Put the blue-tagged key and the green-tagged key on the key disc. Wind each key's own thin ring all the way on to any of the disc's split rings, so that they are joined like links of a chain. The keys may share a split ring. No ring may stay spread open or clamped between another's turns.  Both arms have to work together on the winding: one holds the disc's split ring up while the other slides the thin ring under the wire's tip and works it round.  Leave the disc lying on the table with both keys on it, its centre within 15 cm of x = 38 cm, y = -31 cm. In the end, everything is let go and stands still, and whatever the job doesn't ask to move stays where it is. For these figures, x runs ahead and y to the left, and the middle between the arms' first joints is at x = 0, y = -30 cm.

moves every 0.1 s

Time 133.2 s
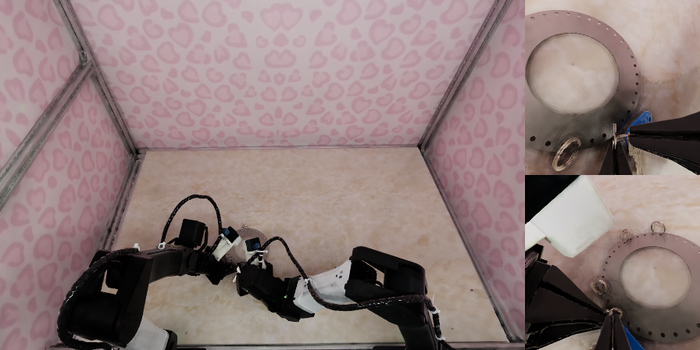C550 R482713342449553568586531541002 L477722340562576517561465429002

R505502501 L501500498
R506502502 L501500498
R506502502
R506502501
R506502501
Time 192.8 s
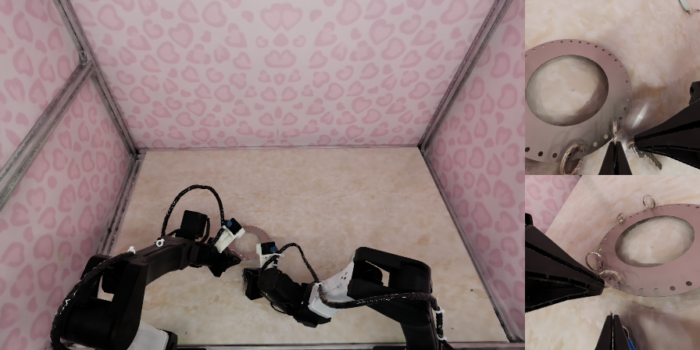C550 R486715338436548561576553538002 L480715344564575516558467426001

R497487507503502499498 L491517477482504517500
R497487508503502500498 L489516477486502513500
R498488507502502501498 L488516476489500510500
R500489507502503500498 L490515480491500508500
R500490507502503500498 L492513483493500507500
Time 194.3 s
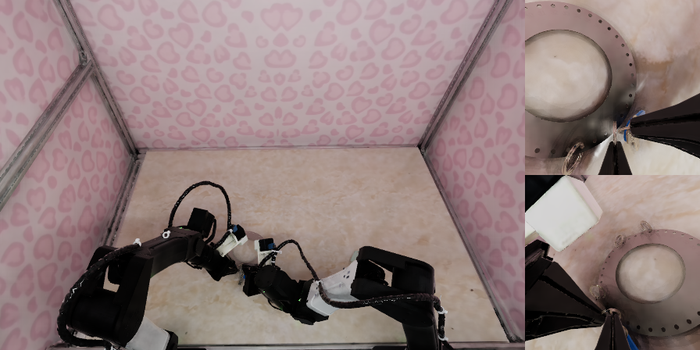C550 R485712340438546563577551538002 L477719337553585503561464429001

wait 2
L501499500
L502499500
L502499500
L502498499
L503498499
L503498499
L503497500
L502497500
L502497501
L502497501
L502497501
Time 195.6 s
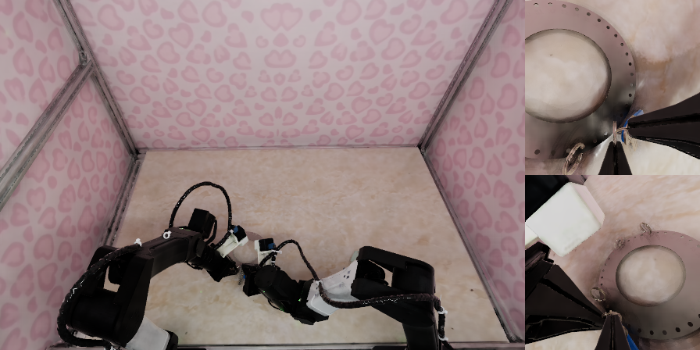C550 R485712340438546563577551538002 L478719337553585502561464429001

L502497501
L502497501
L501497501
L501498501
hold
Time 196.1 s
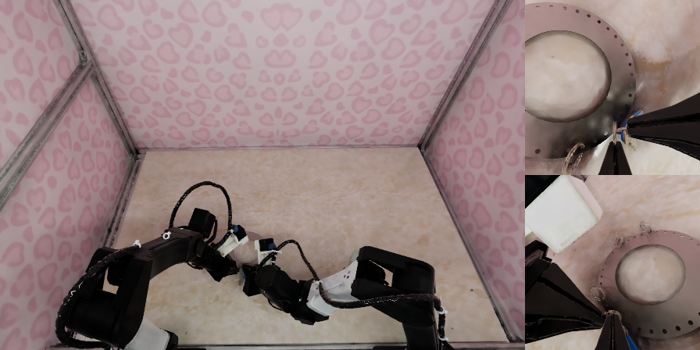C550 R485712340438546563577551538002 L478718337553585503561465429001

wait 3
L500498500
L500498500
L499497499
L499497499
L499497499
L498497498
L498496498
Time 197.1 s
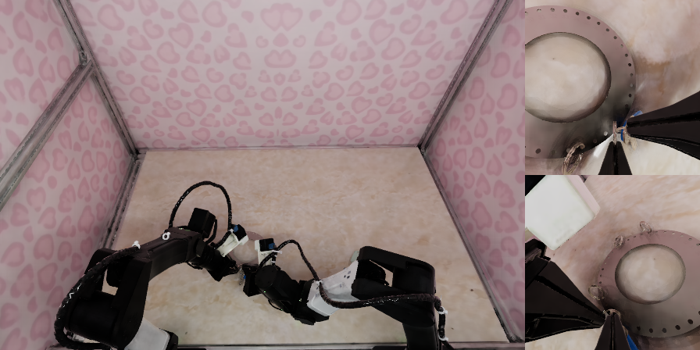C550 R485712340438546563577551538002 L478718337553585504561465429001

L498497498
L498497498
R500502499 L499498498
L499498498
L499498497
L499498497
L500498498
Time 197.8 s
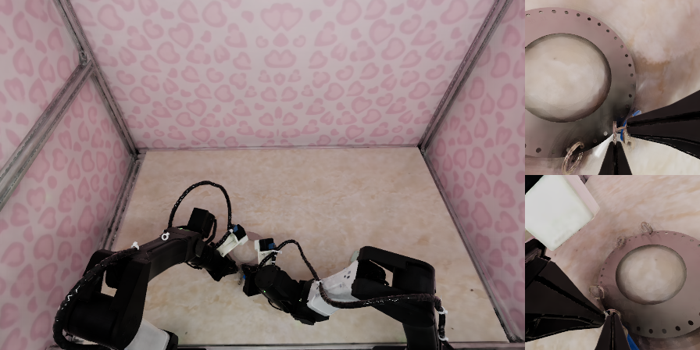C550 R485711340437546563576552539002 L478718337553585504561466428001

R501502500 L501498499
R501502501 L501498499
R501502501 L501498499
R501502501 L501498500
R501502500 L502498500
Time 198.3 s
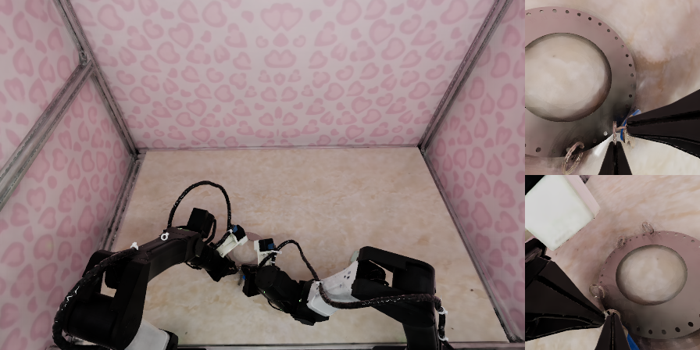C550 R484711340437546563576552539002 L477718337553585503561465428001

R501502500 L502498501
R501502501 L502498501
R501502501 L501498502
R501502501 L501499502
R501502500 L502499501
R501502500 L502499501
R501502500 L502499501
R501502501
R501502501
R501502501
R501502500
R501502500
R501502500
R500502500 L500499500
R500502500 L499499500
R501502500 L499499499
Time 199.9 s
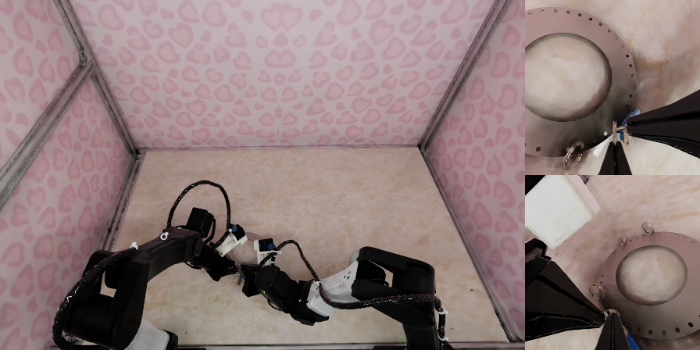C550 R484711340437545563576552539002 L477717337553585503561465429001

R501502500 L498499499
R501503499 L498499498
R501503499 L498499498
R501503499 L498499498
R501503500 L498499498
R501502500 L499499498
R501503500 L499499499
R501503500
R501503500
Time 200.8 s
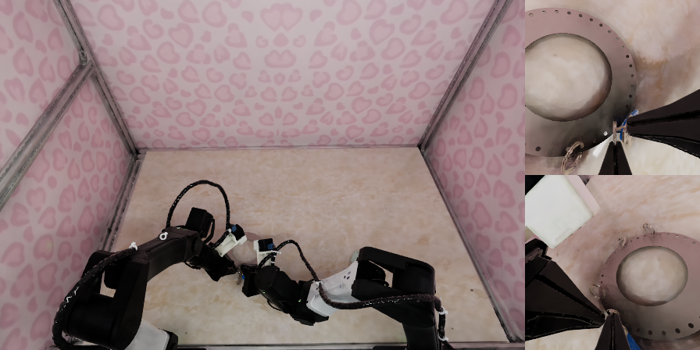C550 R484711340437545563576552539002 L477717337553584503561464429001

R501503500
R502503500
R502504500
R502504500
R502504500
R502504500 L499501499
R502504500 L498501498
R502504500 L497501498
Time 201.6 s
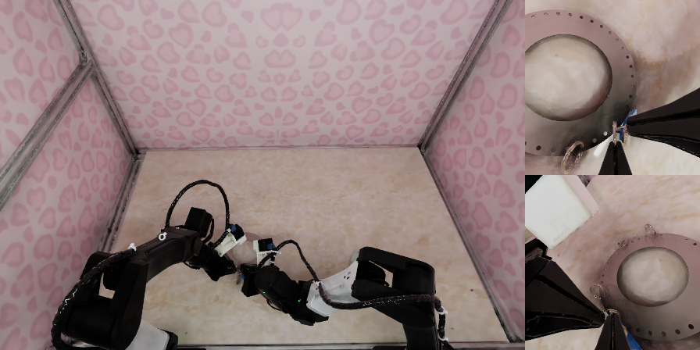C550 R484711340436545563576553539002 L477717337554584504560465428001

R503504500 L497502497
R503505500 L497502496
R503505500 L497503495
R503506500 L497503495
R504506500 L498504495
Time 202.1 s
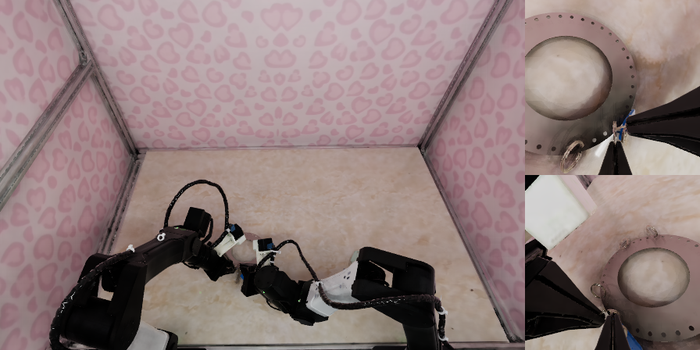C550 R483710340436544563575553539002 L476716337554584504560466428001

R504507500 L498504495
R504507500 L498504495
R504507500 L498504495
R504507500 L499504496
R504506500 L499504496
R504506501 L499503497
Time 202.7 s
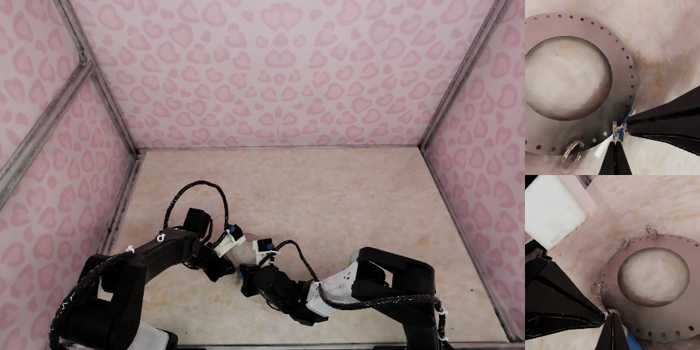C550 R483710339436544563575553540002 L476716336554584504560465428001

R504506501 L499503498
R504505501 L499502498
R504505501 L499502498
R504505501 L498502498
R504505501 L497501498
R504505502 L497500498
R504505502 L496500498
R504504502 L496500498
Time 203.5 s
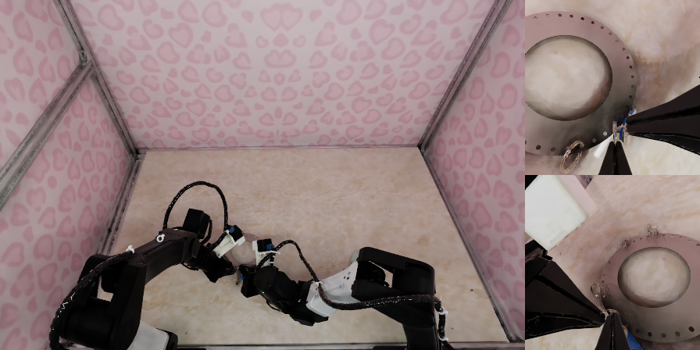C550 R483710339435545562575553540002 L476717336554584504560465428001

R505504502 L497500499
R505505502 L497500499
R505505502 L497500499
R505505503 L497500499
R506505503 L497500500
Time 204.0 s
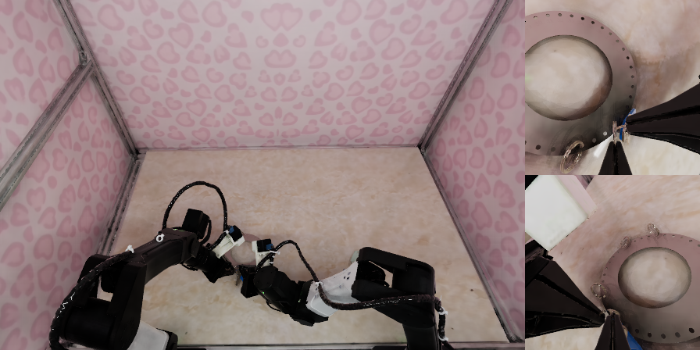C550 R483710339435545561575553540002 L476717336554584503559464428001

R506505503 L498500500
R506505503
R506505504
R506505504
R507505504 L498499500
R507505504 L497497499
R507505504500502498498 L496496498
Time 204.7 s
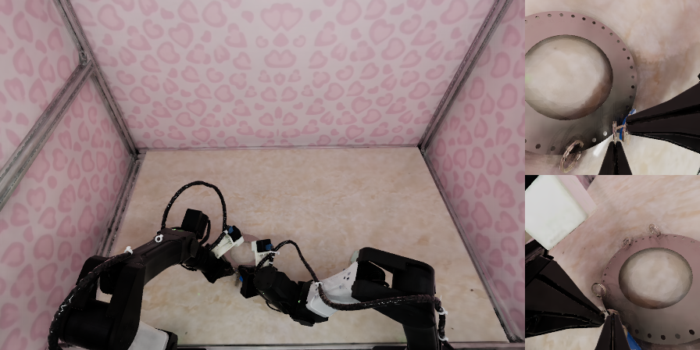C550 R482710338434544561574554541002 L475716335554584503560464428001

R507506505500502498498 L495496498
R508507505500503497498 L497497498
R509507506500503496498 L498499499
R510508506500504496498
R511509506500504496498
